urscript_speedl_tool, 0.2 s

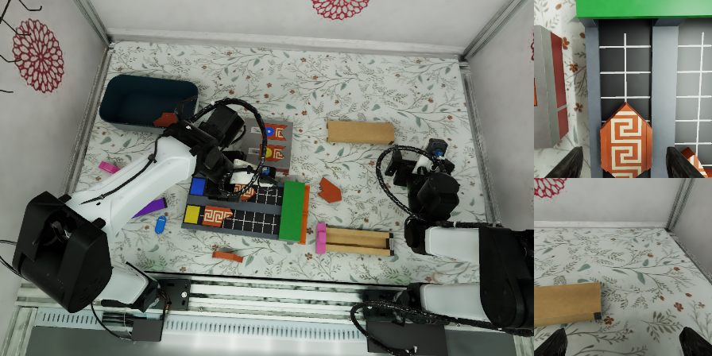R 388 706 320, 19 30 93, 98 -7 -18, 92. L -56 704 230, 33 94 -5, -14 0 -99, 67. Camera 800, 2 94 34, 100 -2 0

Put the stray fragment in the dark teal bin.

speedl(in_tool([0.000, 0.000, 0.000, 0.00, 0.00, 0.00]), a=5) # right
rq_move(0) # right
speedl(in_tool([-0.012, 0.003, 0.031, -0.01, -0.01, -0.01]), a=5) # left
rq_move(72) # left
